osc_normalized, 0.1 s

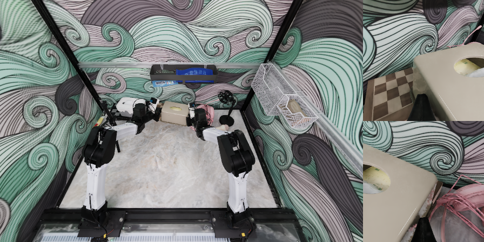R 561 -119 135, 87 30 -39, 33 -94 0, 0. L 597 72 151, 77 -60 -24, -61 -79 0, 0. Camera -58 -63 799, 65 0 -76, 0 -100 0

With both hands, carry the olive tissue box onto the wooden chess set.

[0.086, 0.003, -0.002, -0.003, 0.006, 0.005, 1.00, 0.081, 0.005, -0.002, -0.002, 0.004, 0.011, 1.00]
